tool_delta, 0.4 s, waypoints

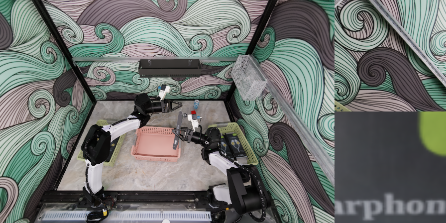R 38 631 409, -95 -7 32, 15 78 61, 70. L 62 539 505, 99 -15 -2, -13 -75 -65, 89. Camera 883, 0 76 65, 100 1 0

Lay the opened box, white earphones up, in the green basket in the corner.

R492496494501502499496 L498502498498496501501
